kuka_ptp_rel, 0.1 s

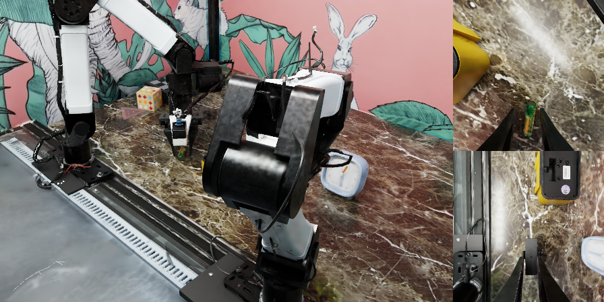R joints 18 55 41 -63 -22 -72, 147 -191 108, 8 41 -91, 100 1 10, 19. L joints -26 95 52 -51 14 106, 199 154 22, -18 -18 -97, -73 69 0, 35. Camera -406 -567 579, 62 59 -51, 69 -73 0

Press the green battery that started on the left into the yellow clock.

R: GRIP(17.2)
L: PTP_REL {A1 0.01, A2 0.00, A3 0.08, A4 -0.10, A5 0.00, A6 0.03}
L: GRIP(35.5)
